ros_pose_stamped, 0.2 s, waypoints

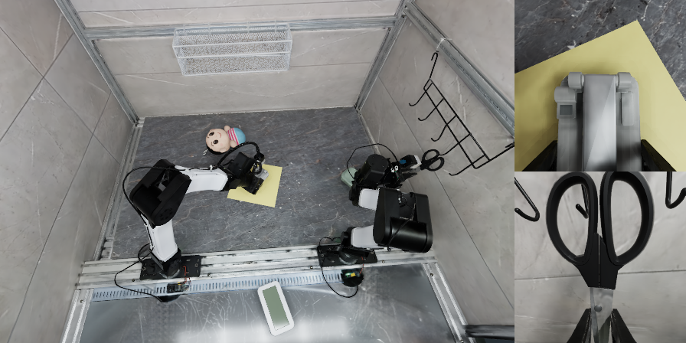R 215 -534 189, 11 -99 -1, -99 -10 -14, 16. L 318 2 27, 42 -39 -82, -68 -74 1, 66. Camera -184 19 871, 54 -3 -84, -7 -100 0
right_pose: {position: {x: 0.2151, y: -0.5338, z: 0.1893}, orientation: {x: 0.495, y: -0.510, z: 0.554, w: 0.433}}
right_gripper: {position: 0.0163}
left_pose: {position: {x: 0.3177, y: 0.0019, z: 0.0275}, orientation: {x: 0.889, y: -0.345, z: 0.279, w: 0.112}}
left_gripper: {position: 0.0655}

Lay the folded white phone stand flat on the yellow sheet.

right_pose: {position: {x: 0.2173, y: -0.5367, z: 0.1971}, orientation: {x: 0.479, y: -0.519, z: 0.568, w: 0.422}}
right_gripper: {position: 0.0000}
left_pose: {position: {x: 0.3177, y: 0.0030, z: 0.0206}, orientation: {x: 0.891, y: -0.345, z: 0.274, w: 0.108}}
left_gripper: {position: 0.0237}
